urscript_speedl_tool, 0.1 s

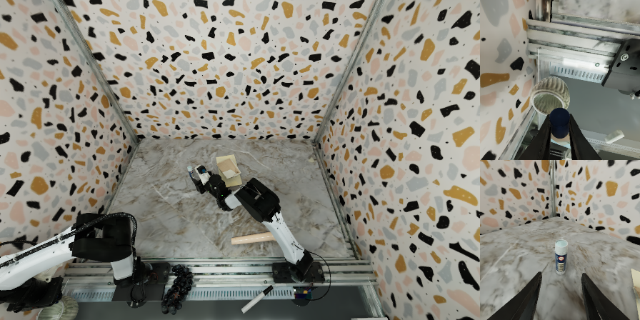R -204 812 556, -72 17 68, 69 0 73, 56. L -566 739 45, -12 99 -5, 98 13 18, 24. Camera 884, 1 77 63, 100 -2 0

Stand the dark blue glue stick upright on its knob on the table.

speedl(in_tool([0.000, 0.000, 0.000, 0.00, 0.00, 0.00]), a=5) # right
rq_move(102) # right
speedl(in_tool([-0.023, -0.007, 0.008, 0.01, 0.01, -0.03]), a=5) # left
rq_move(230) # left
